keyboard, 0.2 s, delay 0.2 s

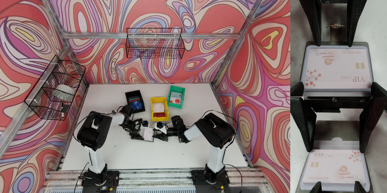R 62 856 390, -91 40 11, 13 1 99, 43. L -11 857 395, 72 68 -11, -14 -2 -99, 84. Camera 878, 0 77 64, 100 0 0

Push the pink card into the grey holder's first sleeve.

R> d4 r3 s1 i1 l4 L> a1 x6
